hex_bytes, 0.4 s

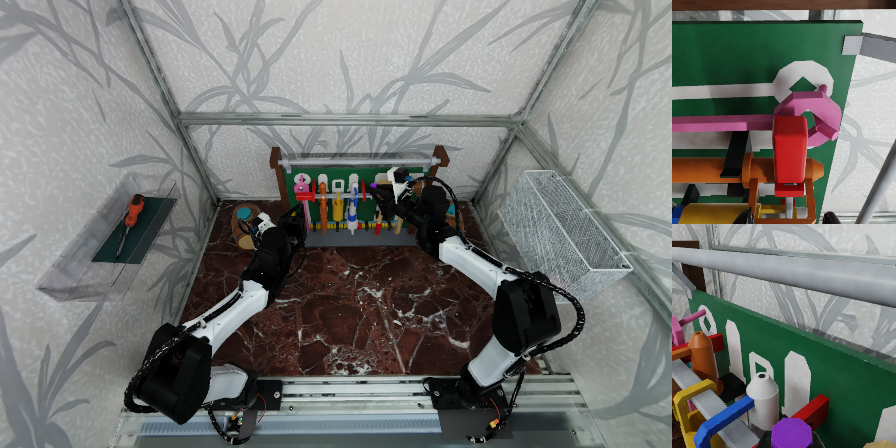R 119 554 589, -72 0 69, 69 0 72, 15. L -94 583 528, 21 0 98, 0 -100 0, 31. Camera 883, 1 77 64, 100 -1 0

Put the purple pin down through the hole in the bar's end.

7F97F68078057FB7F5B36800800800800800800AA7
